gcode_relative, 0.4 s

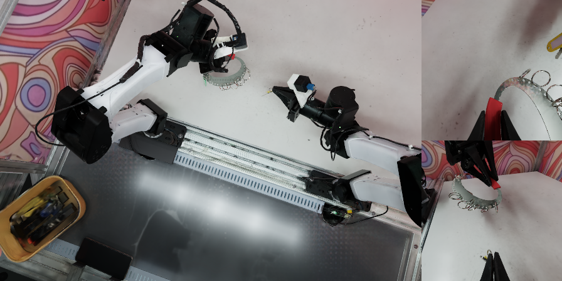R 204 -16 118, 27 92 -28, 96 -28 -2, 2. L 249 153 141, 45 -53 -72, -87 -45 -21, 18. Camera -113 76 882, 15 5 -99, 33 -95 0

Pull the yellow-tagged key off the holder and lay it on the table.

T1 G91 G1 X-0.7 Y-0.6 Z0.1 A0.0 B0.0 C0.0 S0.0
T2 G91 G1 X-0.4 Y1.0 Z-0.4 A0.0 B0.0 C0.0 S0.0
